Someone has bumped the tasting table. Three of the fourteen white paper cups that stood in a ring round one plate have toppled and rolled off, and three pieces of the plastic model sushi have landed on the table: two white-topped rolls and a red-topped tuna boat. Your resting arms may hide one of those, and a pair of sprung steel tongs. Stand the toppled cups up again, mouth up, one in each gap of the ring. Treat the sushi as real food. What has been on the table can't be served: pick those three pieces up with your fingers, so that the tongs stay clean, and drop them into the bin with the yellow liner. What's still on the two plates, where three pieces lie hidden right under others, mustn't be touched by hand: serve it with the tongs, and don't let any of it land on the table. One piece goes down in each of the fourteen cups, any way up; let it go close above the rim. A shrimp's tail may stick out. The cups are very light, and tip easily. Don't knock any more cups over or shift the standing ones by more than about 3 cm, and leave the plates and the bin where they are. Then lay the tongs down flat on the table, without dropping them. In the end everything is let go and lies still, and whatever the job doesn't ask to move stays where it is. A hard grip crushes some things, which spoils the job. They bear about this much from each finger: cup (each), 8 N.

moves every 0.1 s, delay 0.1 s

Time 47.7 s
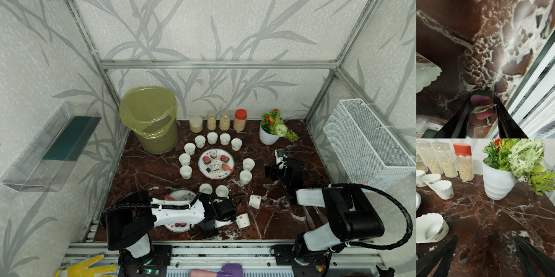C550 R583701379493547588599491513094 L501717303504600501527500404037

L501499501500500499494
L501499501500500499494
L502499500500500499495
L501499500500500500495
L501499500500500500507
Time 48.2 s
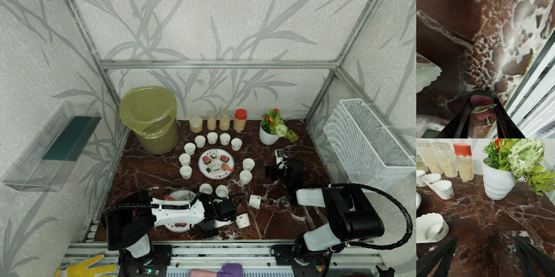C550 R583701379493547588599491513094 L501717303504600501527500404035

hold
L497491499499500501500
L493483497499500503500
L492469498499501503500
L491457499499501503500
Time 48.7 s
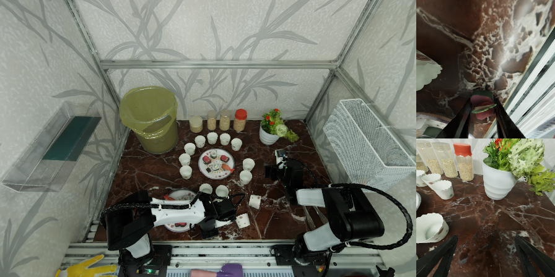C550 R583701379493547588599491513094 L500715303501600500527499404035

L492452505501499500500
L491455509503498499500
L482458518504495499500
L475458525506493498500
L471452533508491497500
